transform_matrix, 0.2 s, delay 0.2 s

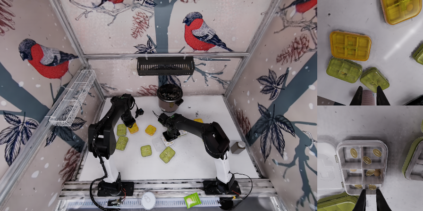R 285 -28 41, 1 0 -100, 44 -90 0, 13. L 354 251 123, -2 0 -100, -81 -59 1, 18. Camera -118 50 887, 65 0 -76, -1 -100 -1
right matrix: 0.899 0.438 0.008 0.285 0.438 -0.899 0.004 -0.028 0.009 -0.001 -1.000 0.041; gripper: 0.013
left matrix: 0.586 -0.810 -0.016 0.354 -0.810 -0.587 0.004 0.251 -0.013 0.010 -1.000 0.123; gripper: 0.018

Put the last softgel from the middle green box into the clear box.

right matrix: 0.921 0.390 0.016 0.292 0.390 -0.921 0.017 -0.074 0.022 -0.009 -1.000 0.071; gripper: 0.026
left matrix: 0.587 -0.810 -0.015 0.354 -0.810 -0.587 0.004 0.251 -0.012 0.010 -1.000 0.123; gripper: 0.019
